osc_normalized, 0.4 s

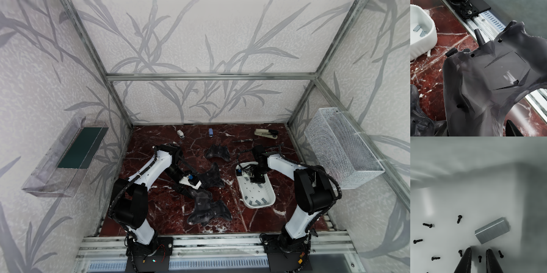R 305 -211 19, 1 13 -99, 100 -5 1, 13. L 189 105 165, -46 -64 -62, -83 56 3, 51. Camera -82 64 912, 62 -2 -79, -2 -100 0

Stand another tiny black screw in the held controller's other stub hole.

[0.004, 0.000, -0.030, -0.008, 0.009, -0.002, 0.75, 0.000, 0.000, 0.000, 0.000, 0.000, 0.000, 0.74]
